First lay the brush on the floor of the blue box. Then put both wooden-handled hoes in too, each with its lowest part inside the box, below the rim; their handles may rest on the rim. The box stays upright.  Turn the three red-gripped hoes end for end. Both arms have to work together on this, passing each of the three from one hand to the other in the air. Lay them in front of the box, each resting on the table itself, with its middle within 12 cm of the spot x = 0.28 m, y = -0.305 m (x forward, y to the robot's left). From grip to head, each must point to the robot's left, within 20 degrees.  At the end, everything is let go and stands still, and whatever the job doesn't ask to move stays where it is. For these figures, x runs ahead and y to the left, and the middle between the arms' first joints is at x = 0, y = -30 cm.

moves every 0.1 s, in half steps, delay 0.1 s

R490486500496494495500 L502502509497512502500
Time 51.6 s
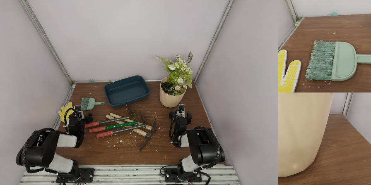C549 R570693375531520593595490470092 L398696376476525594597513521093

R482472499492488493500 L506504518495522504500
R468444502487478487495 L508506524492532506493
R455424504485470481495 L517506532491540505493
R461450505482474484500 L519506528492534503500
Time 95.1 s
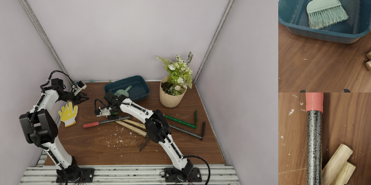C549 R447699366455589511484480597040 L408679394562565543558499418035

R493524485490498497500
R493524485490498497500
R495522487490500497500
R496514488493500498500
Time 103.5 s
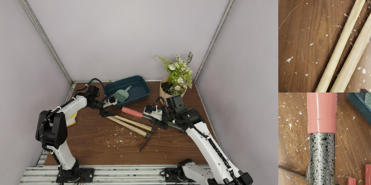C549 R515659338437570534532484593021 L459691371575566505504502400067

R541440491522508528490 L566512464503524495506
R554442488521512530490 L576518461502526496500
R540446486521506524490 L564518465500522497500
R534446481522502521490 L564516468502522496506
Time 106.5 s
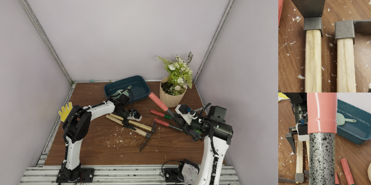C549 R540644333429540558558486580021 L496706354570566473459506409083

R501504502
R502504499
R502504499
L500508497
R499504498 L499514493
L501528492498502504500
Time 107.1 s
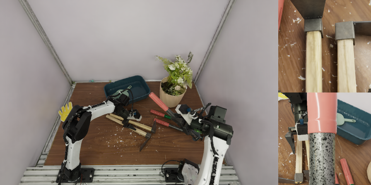C549 R540644333430540559559486580021 L496706354571565473459507409083

L499542488494500505500
R500504500 L497540490492500506500
L497546492492500506500
L497544490491500507500
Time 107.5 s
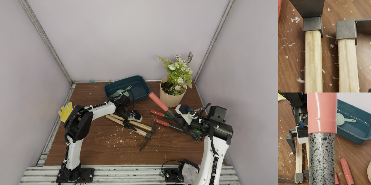C549 R540644333430540559559486580021 L497708354571565472458507410083

L497542490491500507500
L498540491492498506500
L498532494495498506500
L498528494495498506500
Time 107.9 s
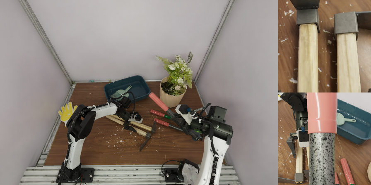C549 R540644333430540559559486580021 L498713353569566470457504410083

L497532492492498506500
L495536491491498507500
L497534492491498507500
L495526494493498508500
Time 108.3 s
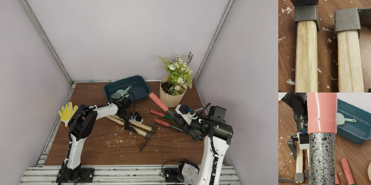C549 R540644333429540559559487580021 L498715353569566469457503410083

L496518495495498506500
L498512497497498505500
L498512497497498505500
L496512498497498505500
L496512498497496505500
L496512498497496505500
L496510498
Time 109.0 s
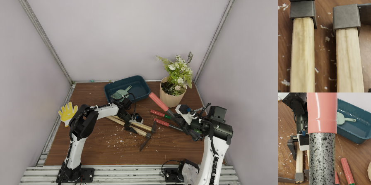C549 R540644333430540559559487580021 L498716352568566468457501410083

L496510498
L496508498
L496508498
L496506498
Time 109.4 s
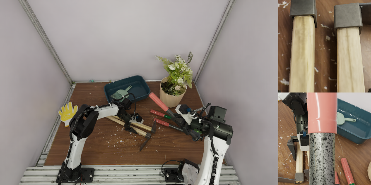C549 R540644333430540559559487580021 L498717352568566469458500409083

L496504498
hold
hold
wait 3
L500498500499502498460
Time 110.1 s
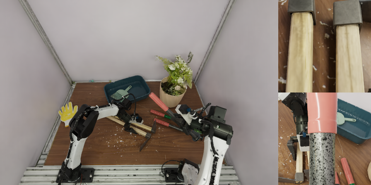C549 R540644333430540559559487580021 L497718352567567469458499409083

L500500500499502498460
L500500500500502500460
L501498502502502499460
L501498502502502499460
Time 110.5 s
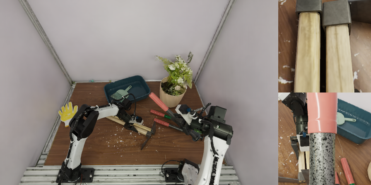C549 R540644333430540559559487580021 L497718352567567468458499409052

L501500502502502499460
L501486502503502498490
L501474502505502496490
L501450502508500494490
L501428502511502491490
L501400502511502491490
L502372503511502491490
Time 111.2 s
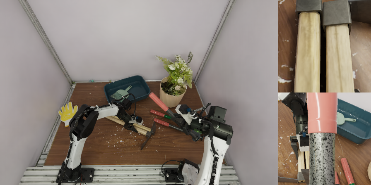C549 R540644333430540559559487580021 L496717351566568468459497409051

L510376510513502487490
L518388514516502482490
L522400508513502477490
L522404506510502477490
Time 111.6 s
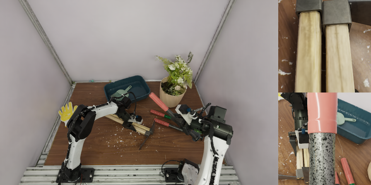C549 R540644333430540559559487580021 L494714351562572468458496409050

L523404507509500475490
L526404507509500473490
L527406509509502473490
L525420506507502477490
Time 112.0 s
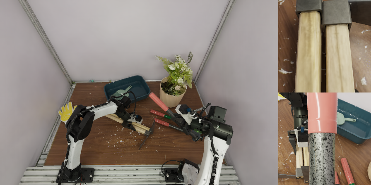C549 R540644333430540559559487580021 L494710351562572470458498409050

L524442502502502480490
L515468493496502485490
L507490492494500492490
L502502496
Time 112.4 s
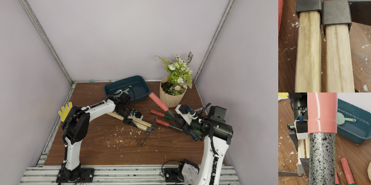C549 R540644333430540559559487580021 L497701352568567472458505410050

L500506497
L500508500
L499508498
L499510498
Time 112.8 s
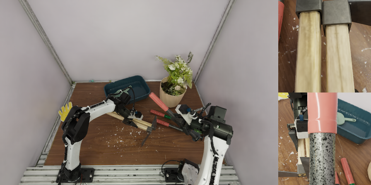C549 R540644333430540559559487580021 L498701352569566471458505409050

L498510497
L498510497
L498508497
L498506497
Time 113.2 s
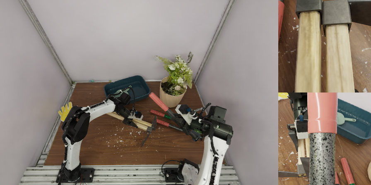C549 R540644333430540559559487580021 L498701352569566471458505409050

L499504498
L497504500
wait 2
L500486500498498501490
L500470500498494501490
L498440507498480504490
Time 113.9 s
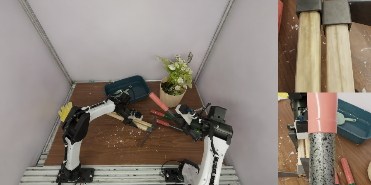C549 R540644333430540559559487580021 L497701352569566471458503409050

L495412516498466504490
L483400544501454507490
L472408568502446509490
L463444590500444513490
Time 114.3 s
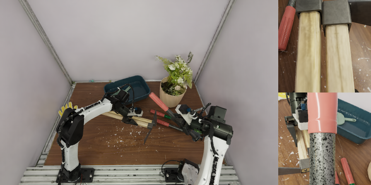C549 R540644333430540559559487580021 L497691353572565477471499404050

L455470611501440514490
L462482601505452513490
L465480601508454514490
L470476607511454511490
